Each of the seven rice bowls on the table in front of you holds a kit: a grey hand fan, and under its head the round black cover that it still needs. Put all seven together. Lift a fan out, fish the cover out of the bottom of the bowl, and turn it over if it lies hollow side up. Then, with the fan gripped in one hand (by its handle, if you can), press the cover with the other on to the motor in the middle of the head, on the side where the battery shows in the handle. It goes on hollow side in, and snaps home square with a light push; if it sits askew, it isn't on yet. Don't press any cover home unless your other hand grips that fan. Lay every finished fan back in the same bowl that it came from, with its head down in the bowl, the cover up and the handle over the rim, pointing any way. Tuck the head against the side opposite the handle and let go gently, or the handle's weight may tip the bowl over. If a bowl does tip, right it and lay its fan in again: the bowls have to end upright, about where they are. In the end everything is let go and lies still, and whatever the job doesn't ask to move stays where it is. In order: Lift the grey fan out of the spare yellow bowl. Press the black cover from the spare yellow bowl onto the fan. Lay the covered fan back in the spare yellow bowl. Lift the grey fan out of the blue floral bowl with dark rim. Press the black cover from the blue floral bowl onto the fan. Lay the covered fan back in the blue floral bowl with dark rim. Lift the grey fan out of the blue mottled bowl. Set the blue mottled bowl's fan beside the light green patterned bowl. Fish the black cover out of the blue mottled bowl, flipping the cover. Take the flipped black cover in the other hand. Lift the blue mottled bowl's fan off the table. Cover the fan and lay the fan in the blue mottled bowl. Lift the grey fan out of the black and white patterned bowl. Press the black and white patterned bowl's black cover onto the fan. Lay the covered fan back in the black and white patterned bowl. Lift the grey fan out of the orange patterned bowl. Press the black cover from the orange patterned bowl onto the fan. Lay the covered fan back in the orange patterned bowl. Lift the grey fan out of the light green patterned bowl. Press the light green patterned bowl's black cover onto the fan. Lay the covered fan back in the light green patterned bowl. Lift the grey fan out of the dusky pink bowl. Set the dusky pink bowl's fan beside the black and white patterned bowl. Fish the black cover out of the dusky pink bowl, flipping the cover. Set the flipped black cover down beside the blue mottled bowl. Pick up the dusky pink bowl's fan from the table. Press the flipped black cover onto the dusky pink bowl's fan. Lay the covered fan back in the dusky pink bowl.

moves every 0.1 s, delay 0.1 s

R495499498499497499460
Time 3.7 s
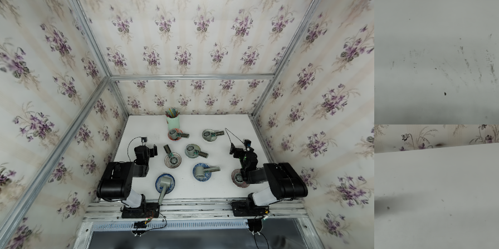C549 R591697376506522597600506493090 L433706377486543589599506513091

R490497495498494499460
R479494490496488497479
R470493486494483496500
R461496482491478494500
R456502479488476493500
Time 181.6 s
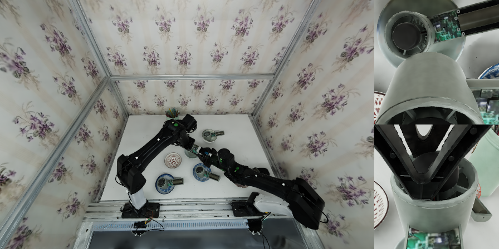C549 R518677351429530563553463577036 L503672354522595521584492446037

R505521496495501494490 L460480518503487498500
R499522495493500494490 L457479523505486498500
R494522495491500495490 L460478524507486497500
R491520495491500496490 L468477519508489497500
R478520493487499497490 L471477519508490497500
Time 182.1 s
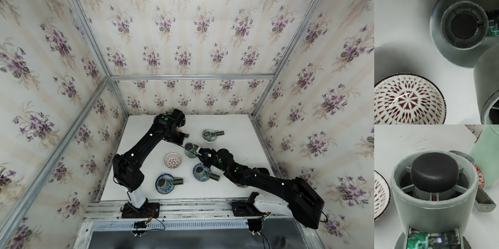C549 R518680350430534563552464577036 L490672360518596519591491459037

R467520492484499498490 L471477518508490498500
R470518493486500499490 L476477515508492498500
R470521492484500499490 L478478515508493498523
R472523492483501498490 L482479513508494498523
R475520493485501498490 L485480512508495498512
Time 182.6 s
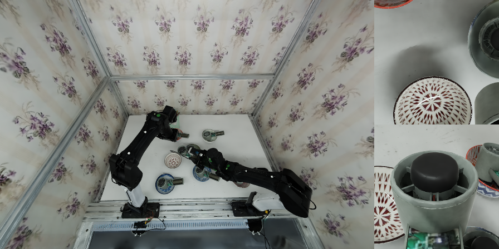C549 R507685348430545555550476583036 L479671366516596521595490471053

R477519492486501498490 L487481511508495498500
R482519492487501498490 L490481510508496499500
R482519493488501498490 L492481509508497499500
R487517493490500498490 L493481509508497499500
R489516493491500498490 L494482508507498499500
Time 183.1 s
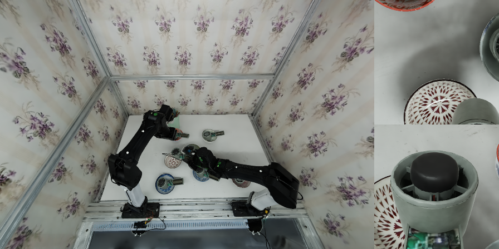C549 R498689347430552549550487585036 L476670368515596523596490475059

R490514493492500498490 L495483507507498499500
R488513493493499498490 L495483507507498499500
R489514492493499498490 L495485506507498499500
R491513493493499498490 L495485506507498499500
R491514493493499498490 L496485506507498499500
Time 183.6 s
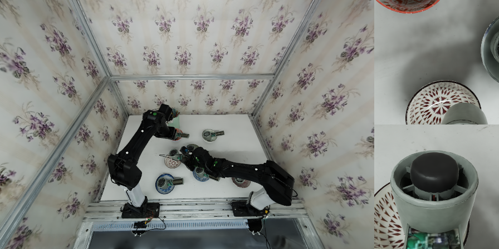C549 R495690346430554547551492586036 L475670368515596523597491476059

R490514493493498498490 L498485505506499499500
R492513493494498498490 L500486504506500498500
R494512493495498497490 L500490502504500499500
R497511493496498497490 L500496501
R497511493497498498490
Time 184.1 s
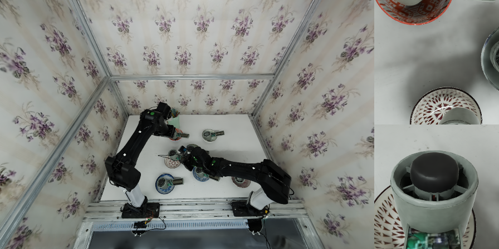C549 R493691346431556546552494585036 L474665369516594529597491476059

R497511493497498498490 L501503501
R497511493497498498490 L501503501
R498510494497499498490 L501503500
R499507496 L501503500
R500503498 L501503500
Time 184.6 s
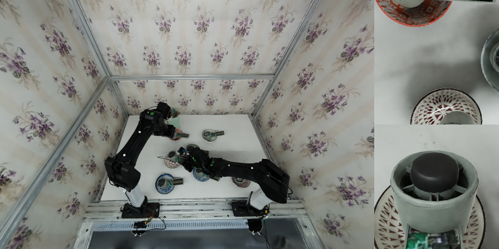C549 R492693345431558544551495586036 L474665370516594530597491476059

L500503500
L501503500
L500503500
L500503500
L501503500
R497506501 L500503500
R495512502500499502490 L500503500
R493518503 L500503500
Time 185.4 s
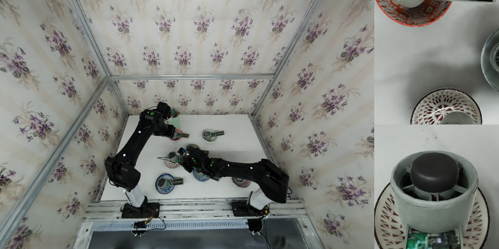C549 R492695344432559543551496586036 L474665370516594530597491476059

R492517504501499504490 L500503500
R494516503502500504490 L501502500
R497512502502500504490
R499510501501500503490
R499509501
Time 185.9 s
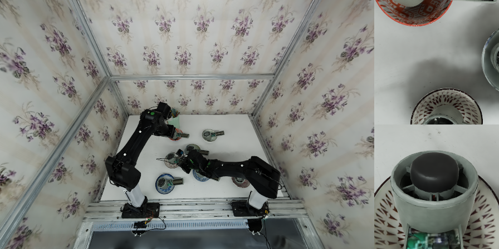C549 R489701346430558542550497587036 L474666370516594529597491476059

R499510501
R500513501
R501511500
R501510500
R501510500
